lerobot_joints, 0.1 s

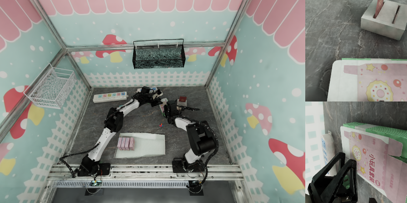R joints 16 90 41 13 4 94, 408 -198 92, 79 16 -59, -58 -10 -81, 25. L joints -35 158 134 -13 37 24, 509 -159 44, 21 -84 -49, -97 -24 0, 34. Camera -152 -93 922, 60 0 -80, -3 -100 -2
{"right_j1.pos": 16.3, "right_j2.pos": 89.7, "right_j3.pos": 40.9, "right_j4.pos": 13.0, "right_j5.pos": 3.8, "right_j6.pos": 94.3, "right_grip.pos": 27, "left_j1.pos": -34.6, "left_j2.pos": 158.0, "left_j3.pos": 134.3, "left_j4.pos": -13.4, "left_j5.pos": 36.6, "left_j6.pos": 23.5, "left_grip.pos": 37}

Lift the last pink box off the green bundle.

{"right_j1.pos": 16.2, "right_j2.pos": 85.6, "right_j3.pos": 33.6, "right_j4.pos": 15.3, "right_j5.pos": 3.0, "right_j6.pos": 92.8, "right_grip.pos": 28, "left_j1.pos": -34.7, "left_j2.pos": 158.3, "left_j3.pos": 134.8, "left_j4.pos": -14.7, "left_j5.pos": 36.2, "left_j6.pos": 23.4, "left_grip.pos": 37}
